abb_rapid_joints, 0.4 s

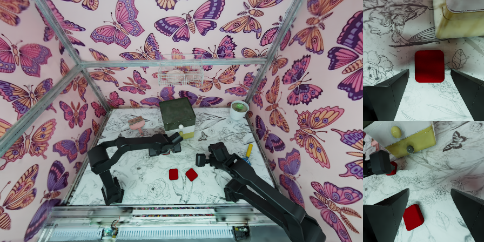R joints 37 33 21 -34 0 35, 173 -173 105, 55 41 -72, 17 -91 -39, 69. L joints -54 105 63 -39 -21 -61, 252 58 37, 38 8 -92, 16 -99 -2, 71. Camera -133 -50 799, 63 0 -77, -1 -100 -1
T_ROB_R: MoveAbsJ [37.0,33.2,21.4,-34.5,0.4,34.5], vmax, fine, tool0;
T_ROB_R: g_MoveTo 69.1;
T_ROB_L: MoveAbsJ [-54.3,104.7,62.9,-38.8,-20.9,-61.5], vmax, fine, tool0;
T_ROB_L: g_MoveTo 71.2;

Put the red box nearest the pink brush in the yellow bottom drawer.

T_ROB_R: g_MoveTo 69.5;
T_ROB_L: MoveAbsJ [-54.2,106.6,60.9,-35.0,-20.9,-62.0], vmax, fine, tool0;
T_ROB_L: g_MoveTo 30.2;
